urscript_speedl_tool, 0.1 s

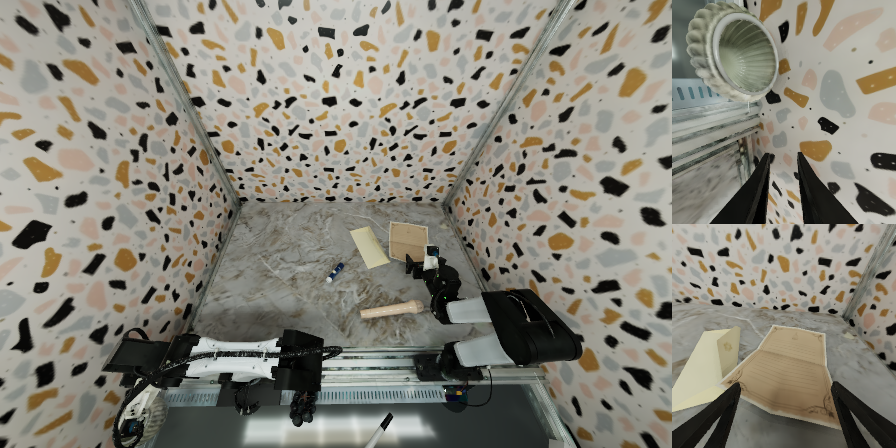R 343 691 414, -3 25 97, 100 -6 5, 94. L -483 644 32, -74 66 -13, -65 -75 -8, 28. Camera 794, 1 77 64, 100 -1 0

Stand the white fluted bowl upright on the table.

speedl(in_tool([0.000, 0.000, 0.000, 0.00, 0.00, 0.00]), a=5) # right
rq_move(0) # right
speedl(in_tool([0.107, 0.027, 0.020, 0.29, 0.18, -0.62]), a=5) # left
rq_move(180) # left
